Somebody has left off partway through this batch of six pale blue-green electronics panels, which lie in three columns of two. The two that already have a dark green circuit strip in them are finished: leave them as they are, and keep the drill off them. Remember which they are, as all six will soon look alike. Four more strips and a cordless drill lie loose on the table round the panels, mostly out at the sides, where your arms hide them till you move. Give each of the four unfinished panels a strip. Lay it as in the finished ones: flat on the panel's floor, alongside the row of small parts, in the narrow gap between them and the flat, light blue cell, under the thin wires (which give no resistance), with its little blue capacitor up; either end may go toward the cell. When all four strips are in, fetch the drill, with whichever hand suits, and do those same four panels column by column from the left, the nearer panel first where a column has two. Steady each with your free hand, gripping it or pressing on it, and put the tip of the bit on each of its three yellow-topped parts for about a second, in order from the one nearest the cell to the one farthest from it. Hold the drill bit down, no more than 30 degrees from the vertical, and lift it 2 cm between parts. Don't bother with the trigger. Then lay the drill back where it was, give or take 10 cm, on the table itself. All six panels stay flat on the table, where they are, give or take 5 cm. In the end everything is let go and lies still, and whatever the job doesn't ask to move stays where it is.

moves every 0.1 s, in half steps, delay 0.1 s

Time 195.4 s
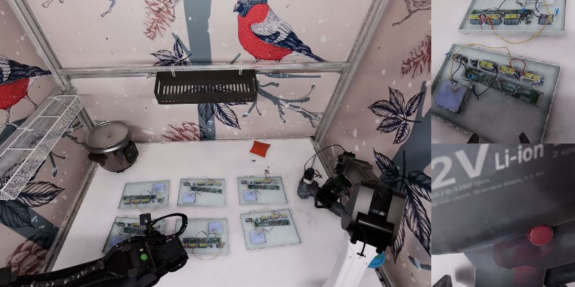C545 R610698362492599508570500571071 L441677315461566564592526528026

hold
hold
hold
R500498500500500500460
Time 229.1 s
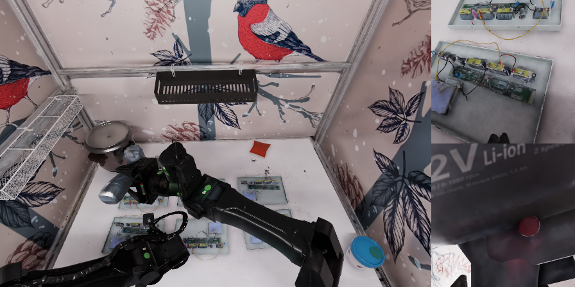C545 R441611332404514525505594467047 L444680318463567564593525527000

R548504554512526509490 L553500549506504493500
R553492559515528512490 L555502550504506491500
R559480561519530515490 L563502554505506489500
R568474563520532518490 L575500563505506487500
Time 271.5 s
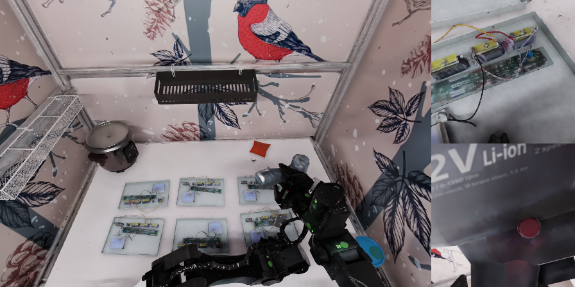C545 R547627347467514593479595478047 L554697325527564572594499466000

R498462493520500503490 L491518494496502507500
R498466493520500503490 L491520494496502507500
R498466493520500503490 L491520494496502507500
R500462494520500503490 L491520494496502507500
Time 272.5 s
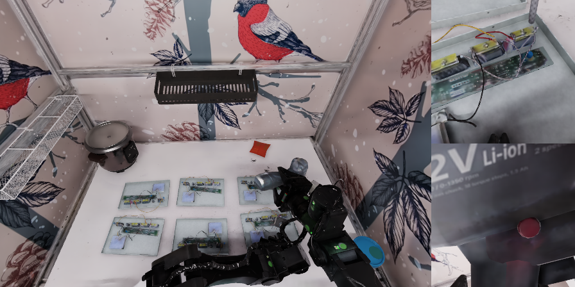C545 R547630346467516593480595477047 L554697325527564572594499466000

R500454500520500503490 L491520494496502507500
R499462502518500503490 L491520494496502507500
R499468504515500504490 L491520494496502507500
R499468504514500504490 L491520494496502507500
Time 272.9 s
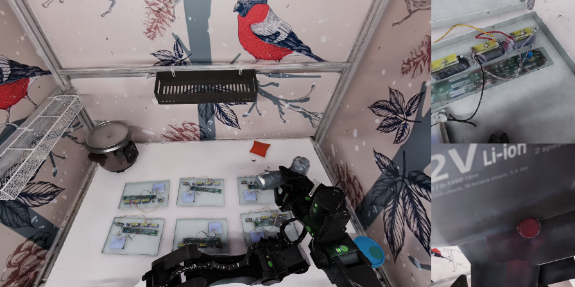C545 R548628346467513594479596480047 L554697325527564572594499466000

R499468504514500504490 L491520494496502507500
R499470504514500504490 L491518494496502507500
R496468509512500503490 L491520494496502507500
R494466515512500503490 L491520494496502507500
R493466521512500503490 L491520494496502507500
R492462525510498503490 L491520494496502507500
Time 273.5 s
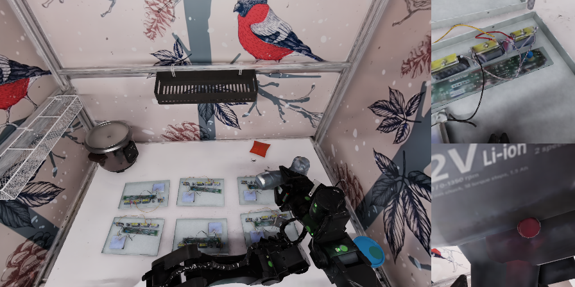C545 R548629346468514594480596479047 L554697325527564572594499466000

R492454525512498503490 L491520494496502507500
R492442525515498504490 L491518494496502507500
R493436519517498505490 L491520494496502507500
R494436515517498505490 L491520494496502507500
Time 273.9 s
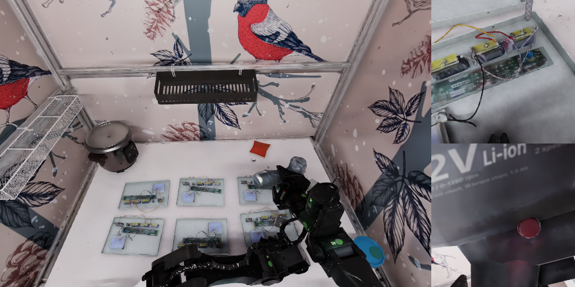C545 R547631349468517593480595476047 L554697325527564572594499466000

R493438511519498505490 L491520494496502507500
R493440511517498505490 L491518494496502507500
R494442509517498505490 L491520494496502507500
R496442509517498505490 L491520494496502507500
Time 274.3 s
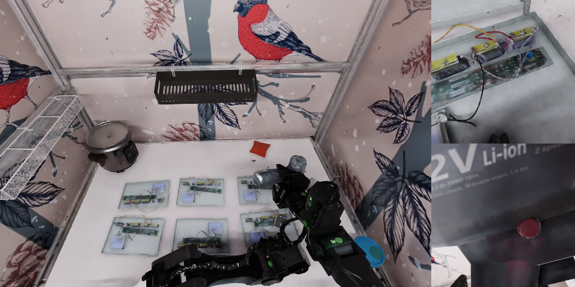C545 R547630349468517593480595476047 L554697325527564572594499466000

R494446507517498505490 L491518494496502507500
R495456505515498504490 L491520494496502507500
R495468503512498503490 L491518494496502507500
R497476503510498503490 L491520494496502507500
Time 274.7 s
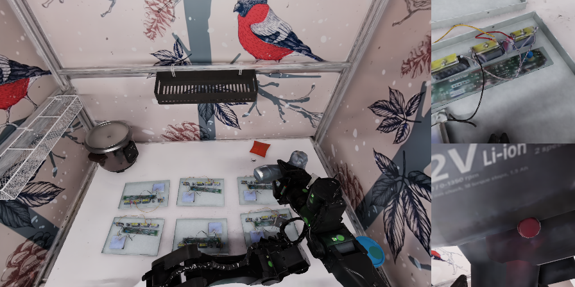C545 R547626350468514594479596479047 L554697325527564572594499466000

R497478503510500503490 L491520494496502507500
R499476502512500503490 L491520494496502507500
R499476502512500503490 L491518494496502507500
R499476502512500503490 L491520494496502507500
R501492498508500502490 L491520494496502507500
R502510494506502502490 L491520494496502507500
R502510494 L491518494496502507500
R502522492502500501490 L491520494496502507500
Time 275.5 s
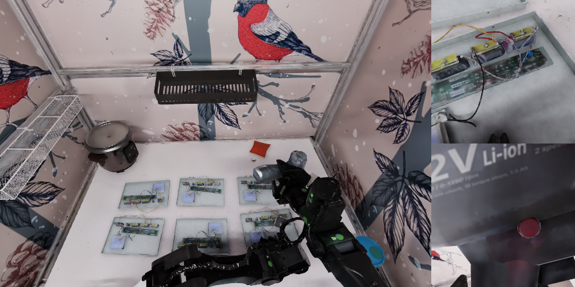C545 R546627350467514593480595478047 L554697325527564572594499466000

R504530493500500500490 L491520494496502507500
R504530493 L491520494496502507500
R504530493498502499490 L491518494496502507500
R506524493498502499490 L491520494496502507500
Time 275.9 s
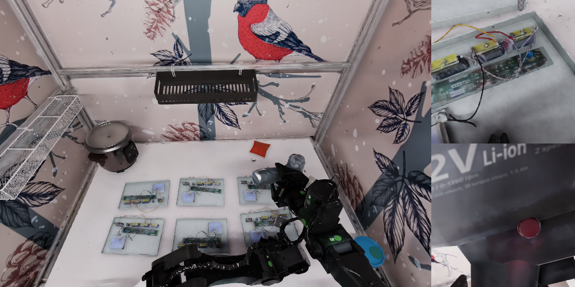C545 R546631350467518593480595475047 L554697325527564572594499466000

R506520493498502499490 L491520494496502507500
R504526491496502499490 L491520494496502507500
R504532491492502498490 L491520494496502507500
R505538489490502497490 L491520494496502507500
R505536489490502497490 L491518494496502507500
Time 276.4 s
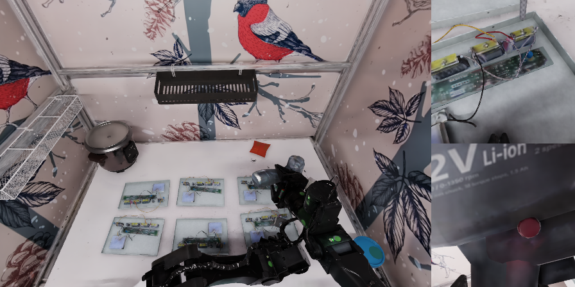C545 R546632350467519592481594473047 L554697325527564572594499466000

R504530491494502498490 L491518494496502507500
R504526491 L491520494496502507500
R504522493 L491520494496502507500
R504520493 L491518494496502507500
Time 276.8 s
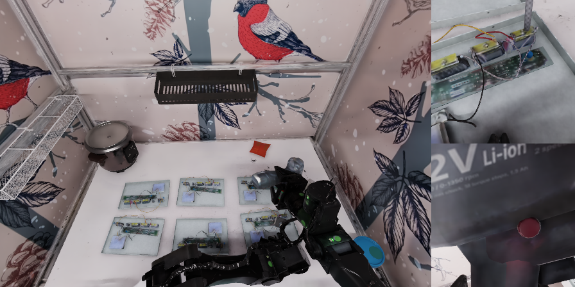C545 R546633349467521592481594472047 L554697325527564572594499466000

R504520493 L491520494496502507500
R504516493 L491520494496502507500
R503512497 L491520494496502507500
R504512499 L491520494496502507500
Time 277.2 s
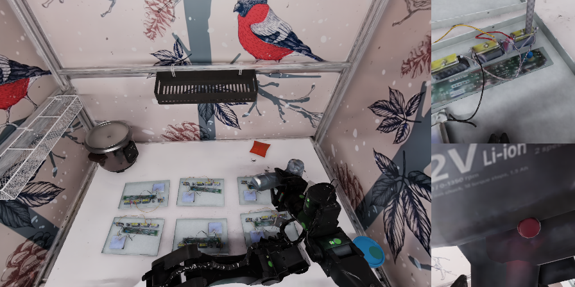C545 R546634348467520592481594472047 L554697325527564572594499466000

R503514503 L491520494496502507500
R503512503 L491518494496502507500
R503512503 L491520494496502507500
R503510503 L491520494496502507500
R503508503 L491520494496502507500
R501508502 L491520494496502507500
R501476504500500500490 L489520493496502507500
R501446504502500501490 L489520493496502507500
R500418506504500501490 L491520494496502507500
R500414506506500502490 L489520493496502507500
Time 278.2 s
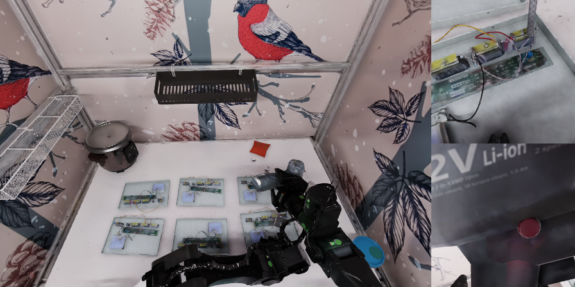C545 R546634348468524592482594470047 L554697325527564572594499466000

R500370506515500504490 L491488494496502507500
R500336506519500505490 L493456494496502507500
R501356504519500505490 L493456494496502507500
R499388502519500505490 L495428495497502505500
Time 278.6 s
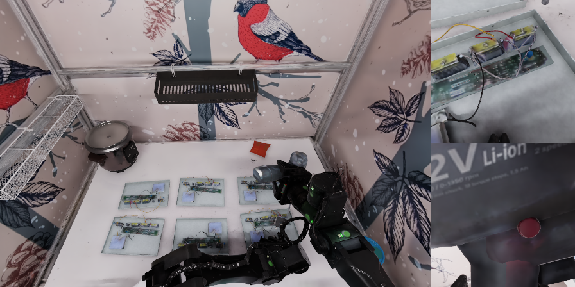C545 R546620349468521592481594472047 L553697324525566570594501466000

R499436496514500504490 L502398499
R499462496506498502490 L504394501
R497462497508498502490 L511398505504498491500
R497456497510498503490 L514404508508498486500
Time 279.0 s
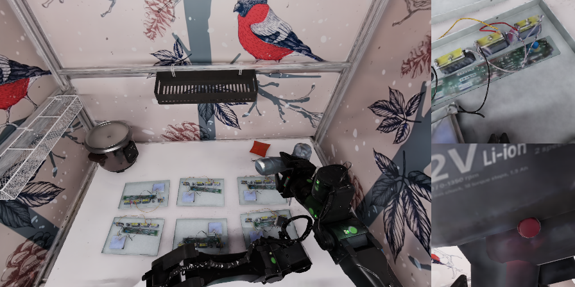C545 R547618349469521593481594473047 L551696323520571567593507464000

R497452497512498503490 L518404509509496482500
R496452499512498503490 L522406512509496480500
R496462499512498503490 L524404512510496478500
R496480501508498502490 L526404513510496476500
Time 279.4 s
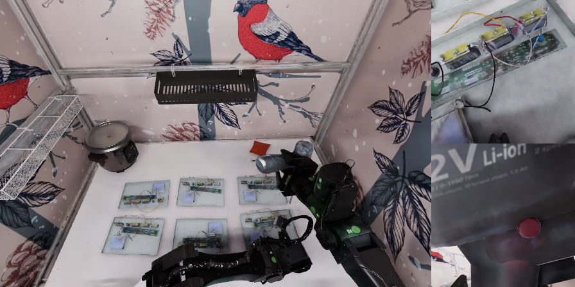C545 R547612349469517593480595476047 L550696322519572567593509464000

R496494501 L522410512510496478500
R498496501 L518422511509498482500
R485492527514488504490 L514442510508498486500
R473490555525476507490 L507470506506498491500
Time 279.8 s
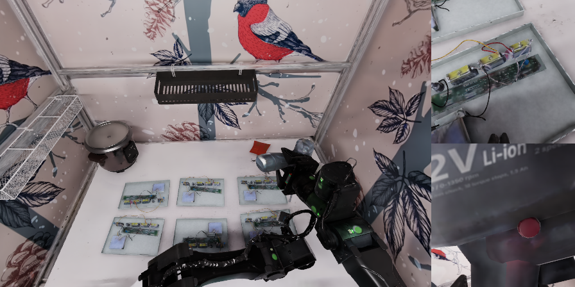C545 R546612349468517593480595476047 L553685323525568569593501464000

R468488568533470509490 L488498530502502494500
R468484566535470509490 L473512555495510495500
R470476552537472510490 L463512577491514494500
R476462529537478508490 L477506566492516492500
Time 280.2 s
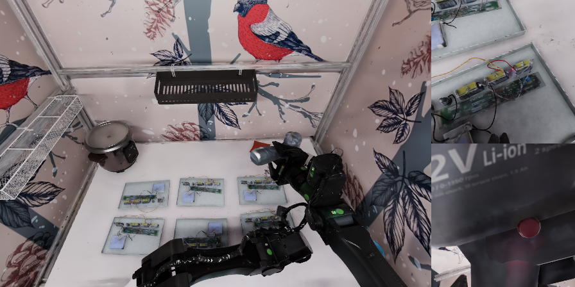C545 R542616361456510589480596479047 L549684331526567569594499465000

R476458527539478508490 L489500559491520487500
R479464532537478510490 L493506552491526487500
R480474544535476509490 L491512551488530489500
R487482534527482507490 L496512540490526491500
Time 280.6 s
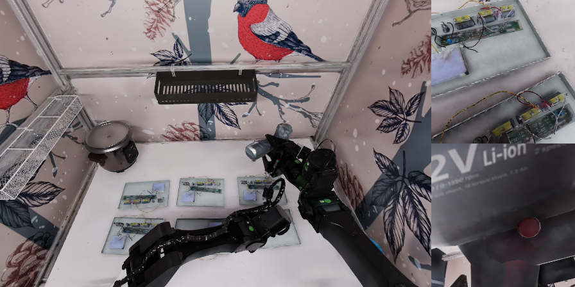C545 R537615368446499584478597487047 L544683343534567566592492460000

R492490523519486505490 L489512549488526489500
R495484511515490504490 L490514547488530489500
R499482510515494504490 L487518550487532486500
R502482509514496504490 L492516539490528489500
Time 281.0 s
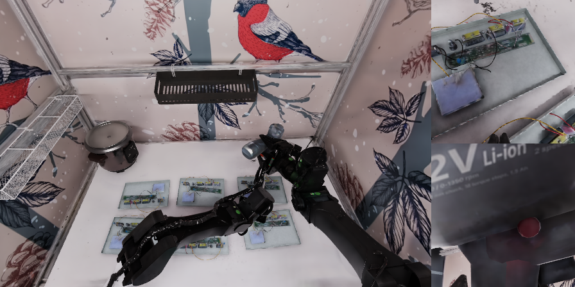C545 R535621372441499581477596484047 L540683355542568560588486455000

R506490510510498503490 L496518532490526489500
R506492508508500502490 L503522519492526492500
R508490508508500502490 L507528514492524492500
R508488508508500502490 L508532510491522494500
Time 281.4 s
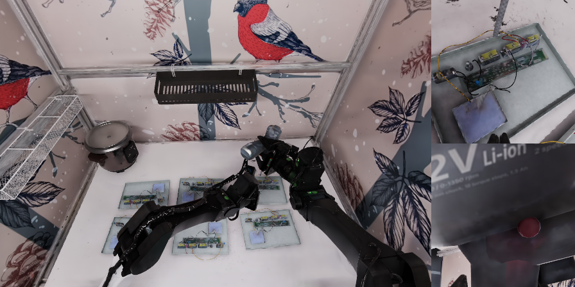C545 R534624374441501580477596482047 L537682362549567556584481450000

R509486506508500502490 L505534512491520494500
R509484506508500502490 L503538511493518496500
R509482504510500503490 L508540508493516496500
R509482504510500503490 L511542505492516498500
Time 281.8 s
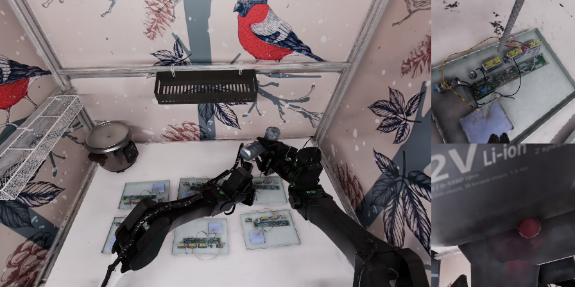C545 R534626375440503580478595480047 L535681366552566554582478448000

R509482504508500502490 L511544505492516498500
R509482504508500502490 L509548506492514498500
R509480504510500503490 L507550504492512500500
R510480503510500503490 L509550498492512500500
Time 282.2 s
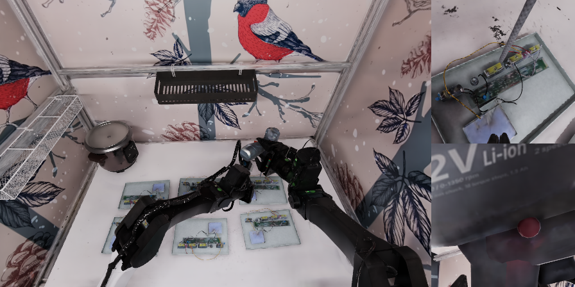C545 R534627375440504580478595479047 L534681368554566553581476446000

R510478503510500501490 L512546493494512500500
R508474502510500501490 L513546491494512500500
R508474500512500501490 L513546491494510500500
R508474500512500501490 L510546492494510500500
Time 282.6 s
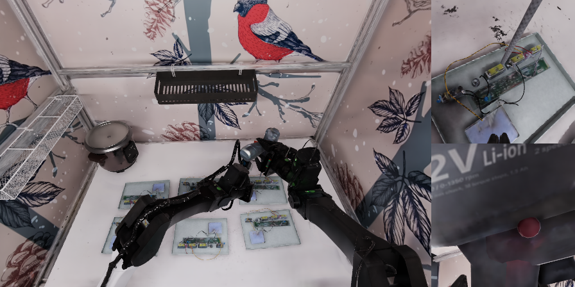C545 R535628375440504580477595478047 L535682368556565551580476445000

R508474502510500501490 L508540492493508502500
R504474501510500501490 L503526495496506501500
R500474500510500501490 L502506499
R498478499510500501490 L501496502
